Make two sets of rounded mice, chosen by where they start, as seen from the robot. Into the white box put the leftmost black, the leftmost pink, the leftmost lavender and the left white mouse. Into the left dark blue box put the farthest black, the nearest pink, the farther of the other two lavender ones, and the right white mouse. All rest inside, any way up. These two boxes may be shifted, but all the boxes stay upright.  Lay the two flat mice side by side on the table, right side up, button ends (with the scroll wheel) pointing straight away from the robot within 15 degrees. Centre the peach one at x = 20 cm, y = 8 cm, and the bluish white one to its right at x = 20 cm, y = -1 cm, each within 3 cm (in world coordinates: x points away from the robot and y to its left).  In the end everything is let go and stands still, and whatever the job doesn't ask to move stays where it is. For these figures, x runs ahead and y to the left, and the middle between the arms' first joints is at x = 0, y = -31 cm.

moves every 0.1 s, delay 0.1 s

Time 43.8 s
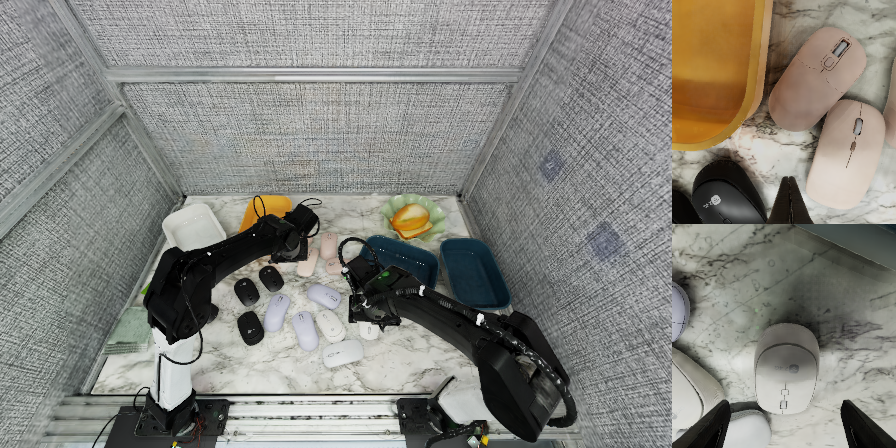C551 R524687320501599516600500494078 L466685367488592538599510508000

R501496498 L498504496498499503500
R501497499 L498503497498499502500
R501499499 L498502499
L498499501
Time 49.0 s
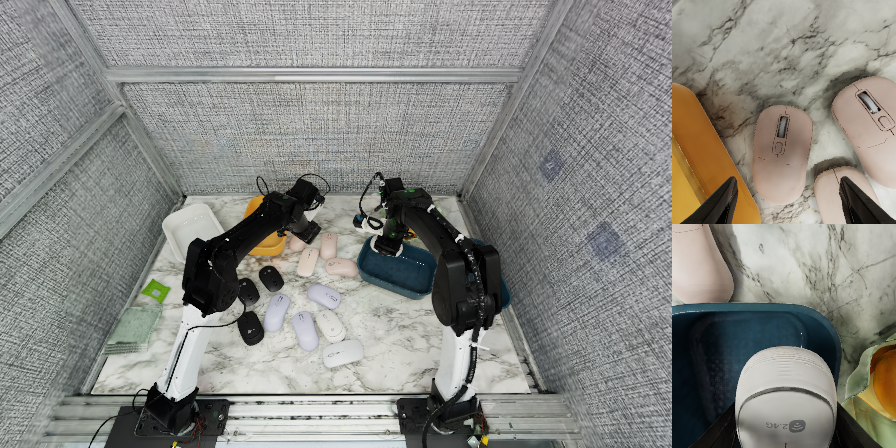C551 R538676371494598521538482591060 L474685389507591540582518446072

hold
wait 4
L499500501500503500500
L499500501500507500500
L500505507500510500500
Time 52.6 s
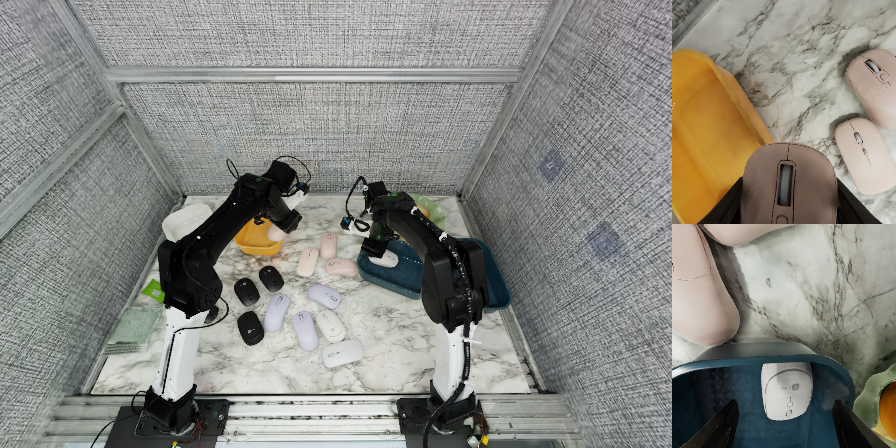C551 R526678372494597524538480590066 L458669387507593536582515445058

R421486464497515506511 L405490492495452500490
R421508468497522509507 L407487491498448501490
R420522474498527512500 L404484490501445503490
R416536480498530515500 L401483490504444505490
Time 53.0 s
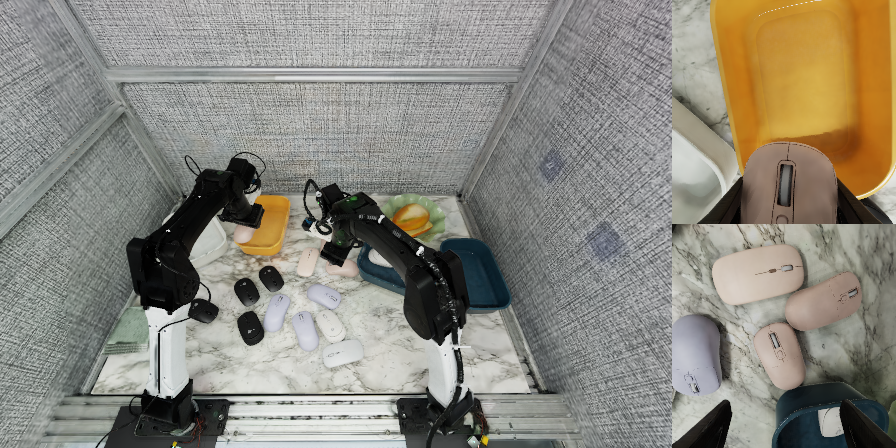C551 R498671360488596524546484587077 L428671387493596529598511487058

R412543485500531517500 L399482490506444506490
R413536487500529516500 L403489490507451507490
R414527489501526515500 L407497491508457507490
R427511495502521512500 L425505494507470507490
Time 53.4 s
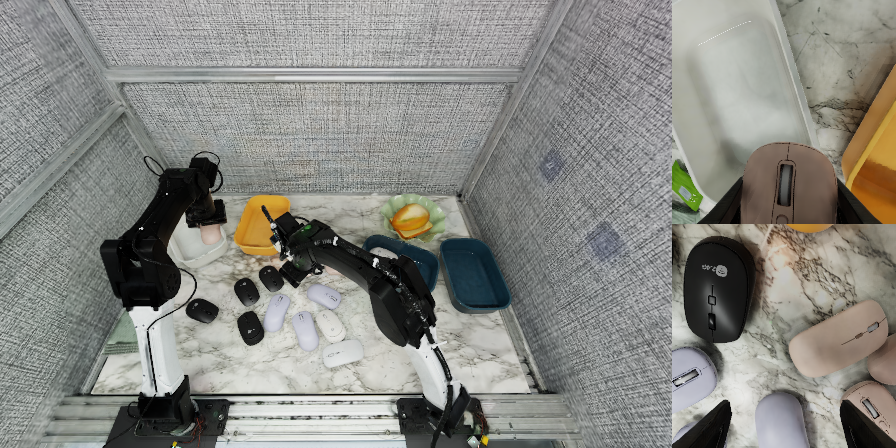C551 R470684351482595523565494575077 L398671386476594522591515538058

R441499499503517510500 L441512497506479506490
R466496502503512506500 L465505502505489505490
R487500504502509502500 L482496506506494505490
R502505504500507498500 L492492507505497504490
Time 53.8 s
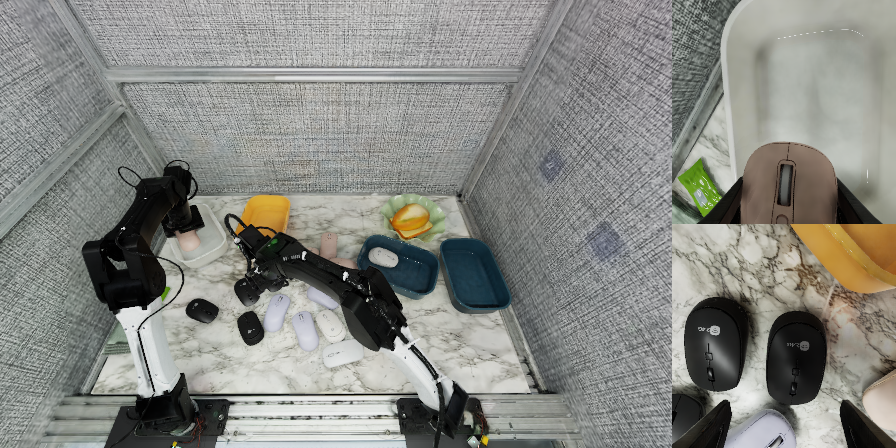C551 R450684348474592528574501567077 L380677384469593518581516557058

R504507504500505497500 L495492504503498504490
R503506504501504497500 L495492501502498504490
R503506504501503498500 L495492501502498504490
R502506504501502498500 L495492500501498504490
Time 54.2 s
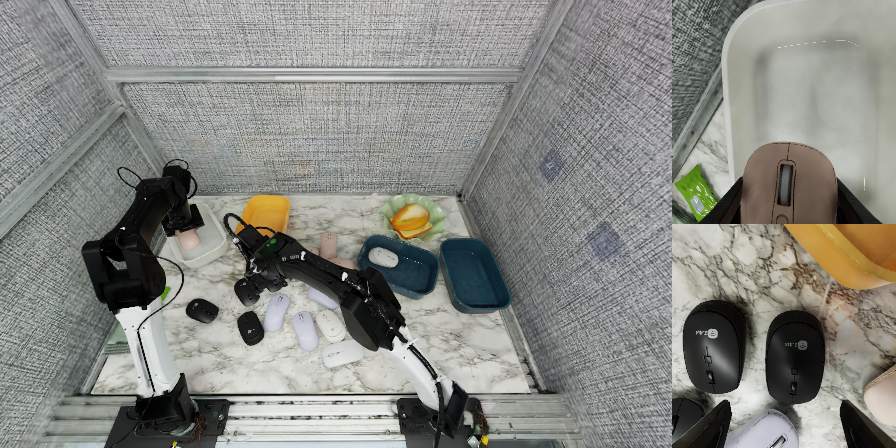C551 R450684348475593528576501564077 L379677385468593520580515558058

R501505504 L496492500501498503490
R500503503 L498492500
L499493501
L500493501
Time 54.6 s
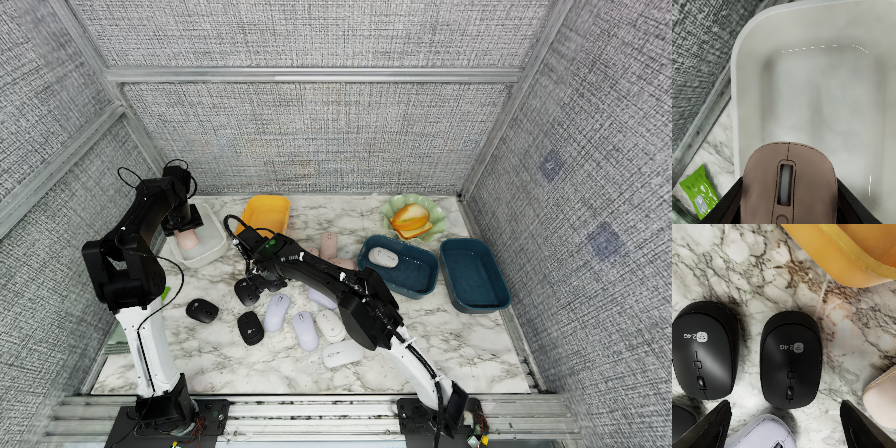C551 R450686349477593529577499563077 L378676385465592519579517559058

L501494501
L501496500
L502498499
L502499500
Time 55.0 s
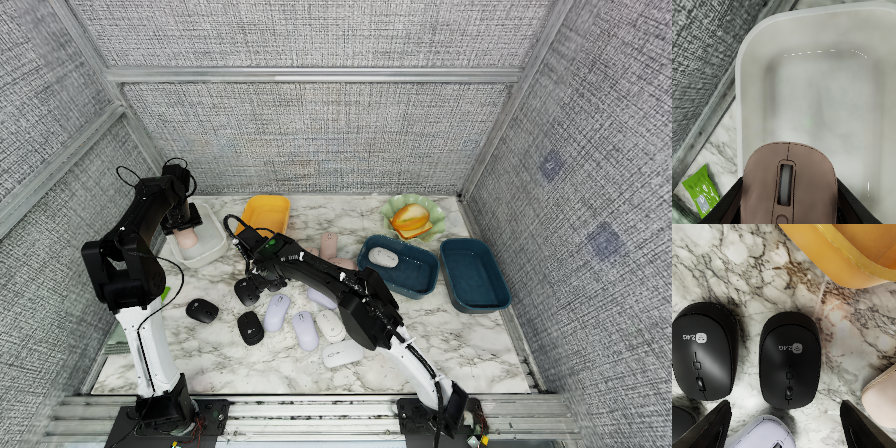C551 R450686349477593529577499563077 L378675385465591520578518559058

L501499500
hold
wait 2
R498505505 L500502500
R495511510500501500500 L500506499
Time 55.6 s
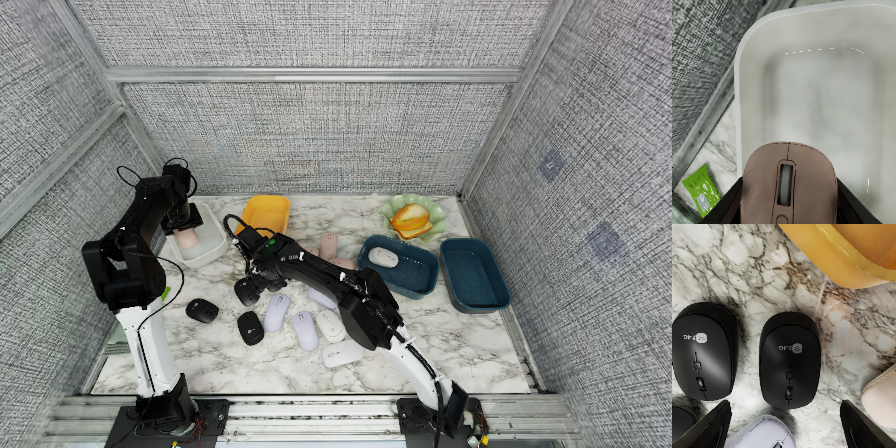C551 R450685349477593529577499563077 L378675385465591520579518559058

R493525513 L499516498501499500490
R494539513 L498526496500498499490
R497539508 L497538495
R497531506 L496544497501497499490
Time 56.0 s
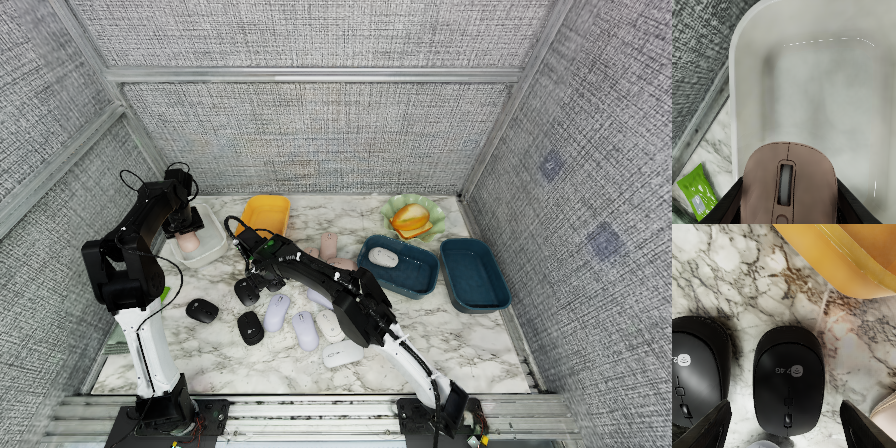C551 R449692352478593529578499562077 L379680384465592518578518559058

R496515504 L496545499502497500490
R497507503 L496541503504498500490
R499506502 L496532506504498500490
R500506501 L496528505503499500490
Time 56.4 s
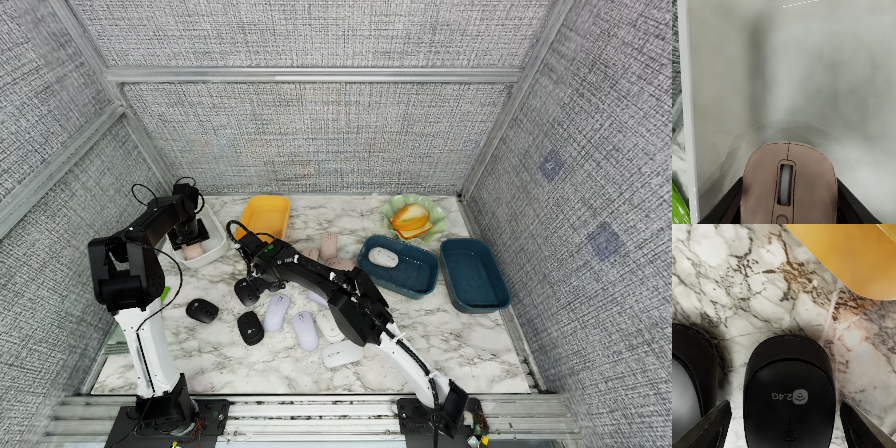C551 R448696353478593530578499562077 L379691382465592517578518560058

R501507500 L497521505
R502507500 L498521501
R502506499 L498520498498499499514
R501503500 L498520496497499499507
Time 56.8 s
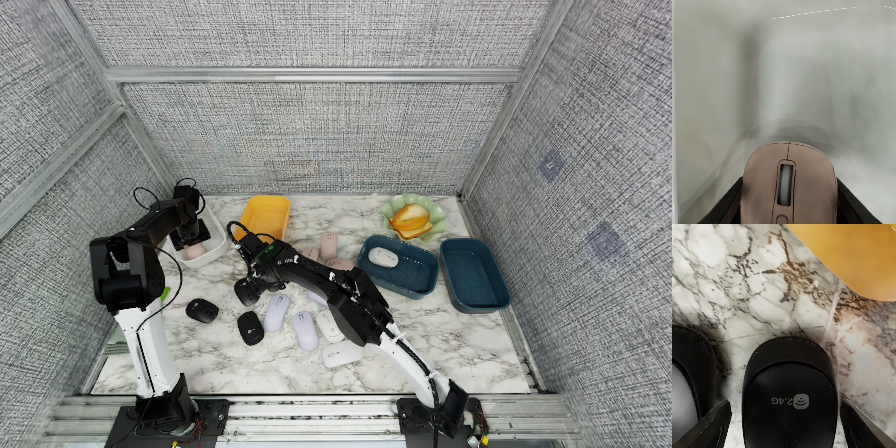C551 R448698354478593530578499562077 L378692384464591522577516561058

L498520495497499499505
L498521494496499499500
L499520494496499499500
L499517495497499499500
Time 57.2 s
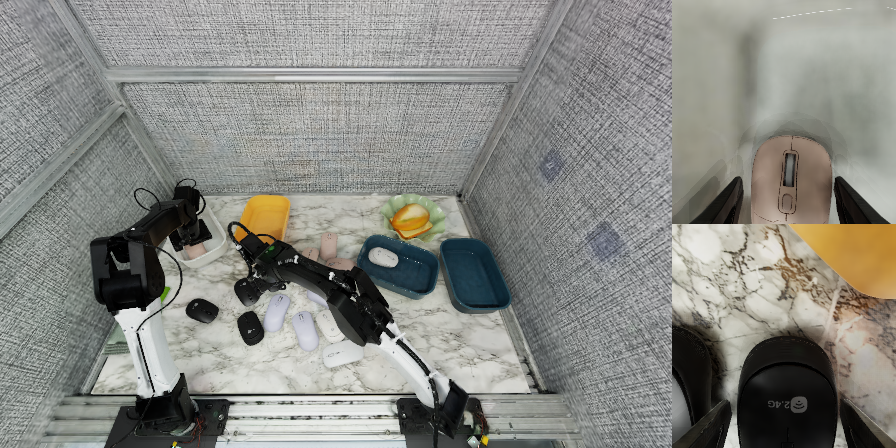C551 R448698354478593530578499562077 L378694384464591522577516561065

L499512496
R500500499500500500460 L499503498
R500500499500500500460 L499498499
R500498499500500500476 L501483500
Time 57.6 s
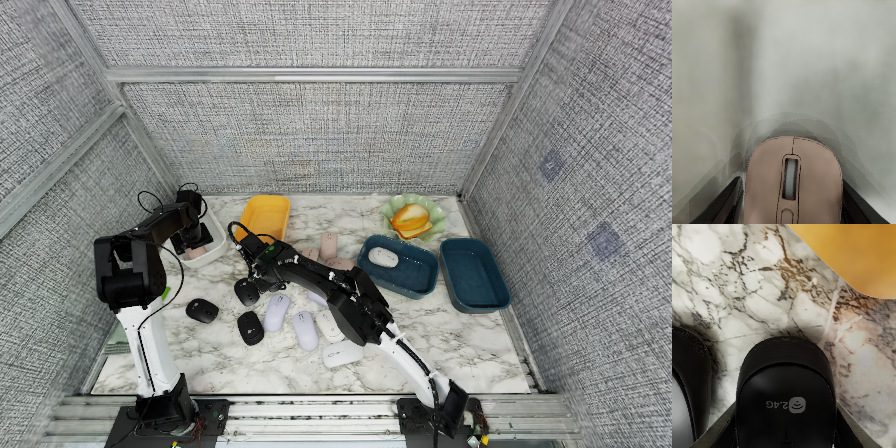C551 R448698354478593530578499562059 L378697383465591520577517562064

R499497500500500500477 L504468501
R507484501500500500477 L511445500
R515471502 L517427500
R538448504 L533428487
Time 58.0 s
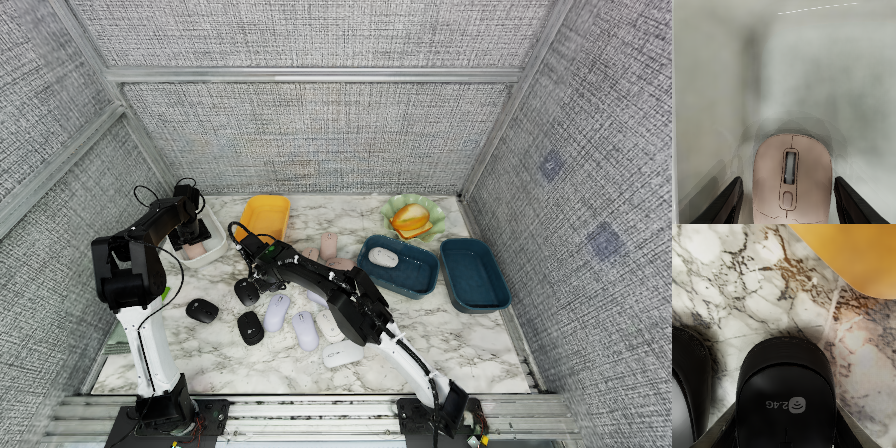C551 R448698354478593530578499562059 L378691384465592519576517563064

R559425505 L550434474
R577414505 L569452457498501500510
R584415504503498504490 L577466448499501500510
R590442497501494504490 L580480441500499500505
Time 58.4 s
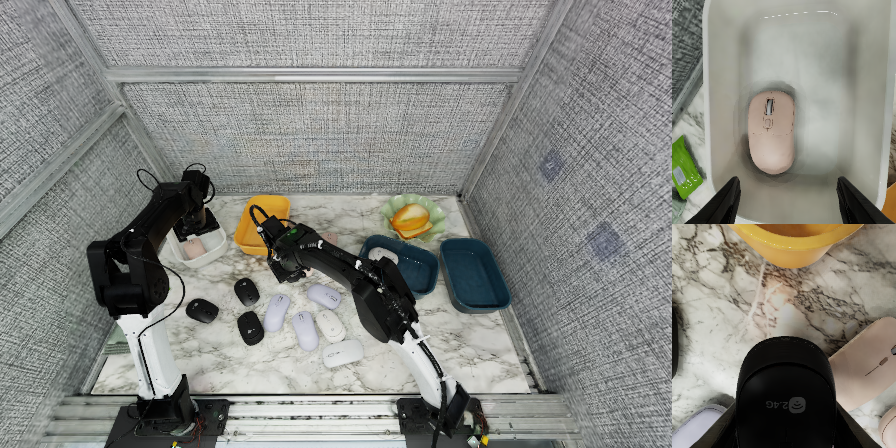C551 R468683356481594529580498560059 L394676379466592520578516561071

R589469492498490503490 L578485443
R587488488495483503490 L576485446505496500500
R582492489494478505490 L575484448507496500500
R579489490494472509490 L573484447508496499500
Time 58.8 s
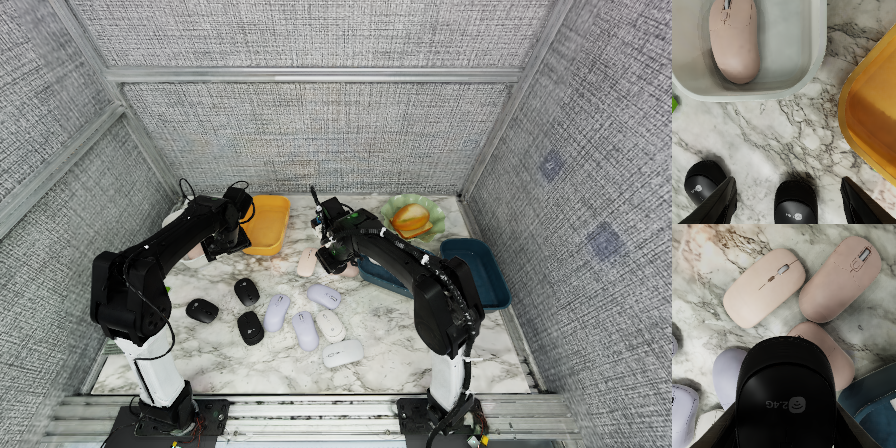C551 R501675356479595523578502562059 L422675361467592519580517558074

R579486487493468512490 L573484448509495499500
R579486482492466513490 L571486447510495499500
R578488476492466513490 L570487447511495499500
R568489475493469512490 L568495446511495499500
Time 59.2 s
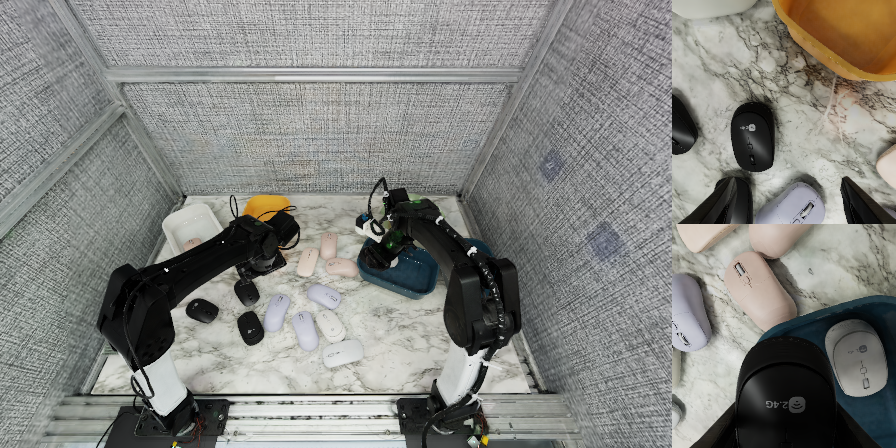C551 R533674356468594510565513575059 L450674346469591527582511556074

R559493478494472512490 L567501447511494498500
R539501479494477510490 L567516448509494499500
R524506480495482509490 L568529450508494500500
R505502483497488507490 L569526453507494500500
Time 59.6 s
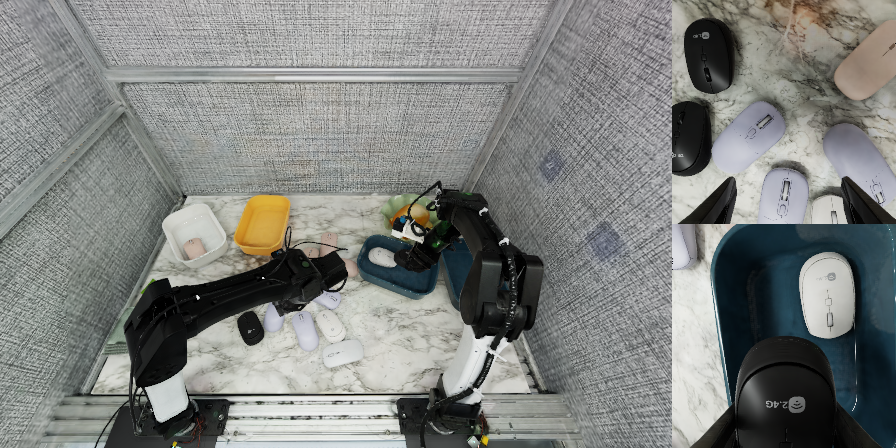C551 R556674354461592500549520585059 L475679328472589535583504556074

R494496488498491506490 L570517455507494499500
R490494489497495506490 L559501463506494499500
R490494489496497505490 L545492468505495500500
R490495490496498505490 L519489478503495503500
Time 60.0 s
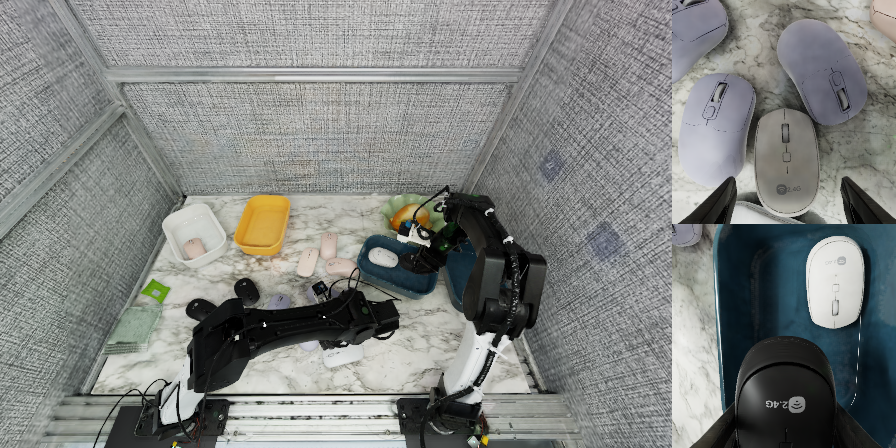C551 R559675353460592498542520589059 L501688314475588540582497557074

R490495490496498505490 L503489485501496506500
R491495492496499504490 L491490492500497507500
R493496494497499503490 L489491495500499507500
R496497497 L489492496500500506500
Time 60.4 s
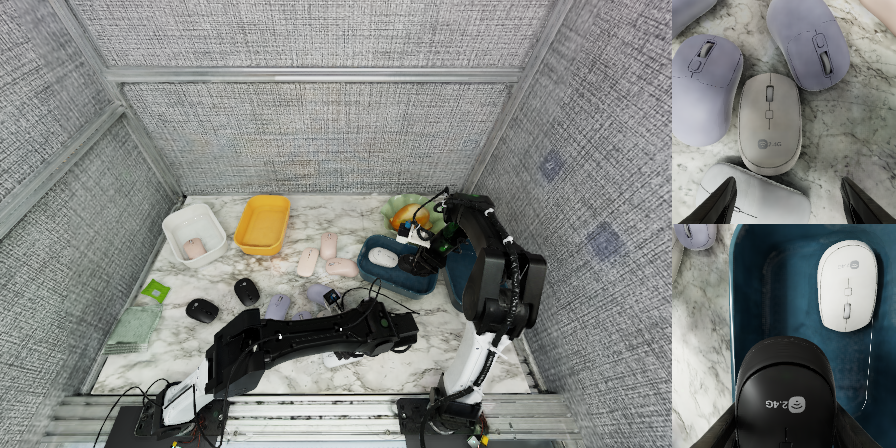C551 R557674350457590495540524588059 L507687310475588540580496560074

R499498500 L490492496500501505500
R500499502 L491492497500501505500
R501500502 L491492497500501505500
R501501502 L492492498500501504500
